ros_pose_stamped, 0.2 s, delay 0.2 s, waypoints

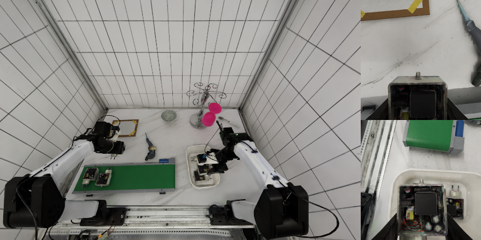R 193 -200 143, -10 52 -85, 99 17 -1, 59. L 311 297 107, 33 -4 -94, -6 -100 2, 59. Camera -54 -65 800, 65 0 -76, 0 -100 0
right_pose: {position: {x: 0.1927, y: -0.1997, z: 0.1432}, orientation: {x: -0.621, y: -0.733, z: -0.174, w: 0.216}}
right_gripper: {position: 0.0588}
left_pose: {position: {x: 0.3112, y: 0.2969, z: 0.1070}, orientation: {x: 0.985, y: -0.030, z: 0.168, w: 0.013}}
left_gripper: {position: 0.0588}

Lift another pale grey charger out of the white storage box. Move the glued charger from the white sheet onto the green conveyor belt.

right_pose: {position: {x: 0.1933, y: -0.1993, z: 0.1434}, orientation: {x: -0.623, y: -0.731, z: -0.175, w: 0.216}}
right_gripper: {position: 0.0454}
left_pose: {position: {x: 0.2606, y: 0.2861, z: 0.1223}, orientation: {x: 0.983, y: -0.012, z: 0.182, w: 0.004}}
left_gripper: {position: 0.0454}
